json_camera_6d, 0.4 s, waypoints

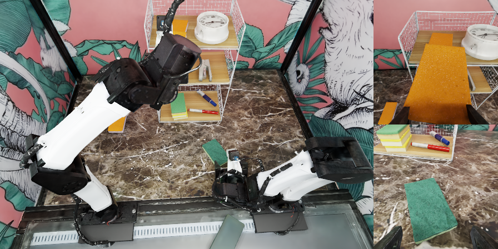R 155 148 846, -17 -52 84, 98 -15 11, 79. L -48 -175 570, -1 -59 81, 100 -1 1, 56. Camera 838, 0 -57 -82
{"right": {"position": [0.155, 0.148, 0.846], "rotation": [-0.070, -0.840, -0.538, 0.983, -0.151, 0.108], "gripper": 0.079}, "left": {"position": [-0.048, -0.175, 0.570], "rotation": [-0.003, -0.807, -0.591, 1.000, -0.008, 0.006], "gripper": 0.056}}

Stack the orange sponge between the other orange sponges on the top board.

{"right": {"position": [0.149, 0.153, 0.878], "rotation": [-0.071, -0.839, -0.539, 0.982, -0.154, 0.111], "gripper": 0.091}, "left": {"position": [-0.049, -0.252, 0.630], "rotation": [0.008, -0.823, -0.568, 1.000, 0.017, -0.011], "gripper": 0.015}}
